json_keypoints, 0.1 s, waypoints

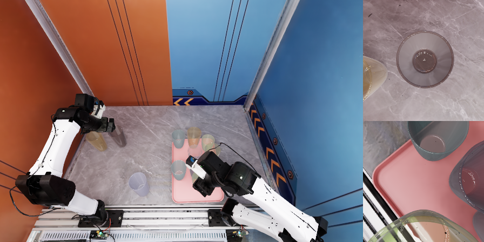R 112 -161 204, 28 36 -89, 79 -61 0, 72. L 361 307 252, 46 0 -89, 0 -100 0, 93. Camera -127 -87 880, 64 1 -77, -1 -100 -1
{"right": {"points": [77.8, -204.2, 310.6, 74.8, -132.6, 203.8, 148.3, -188.9, 204.2]}, "left": {"points": [306.2, 307.3, 359.3, 360.7, 250.7, 252.4, 361.0, 363.8, 252.5]}}

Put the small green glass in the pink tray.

{"right": {"points": [80.2, -201.1, 300.4, 83.2, -133.8, 193.8, 144.7, -180.6, 194.1]}, "left": {"points": [318.2, 306.0, 352.0, 372.9, 249.7, 245.0, 373.0, 363.2, 245.5]}}
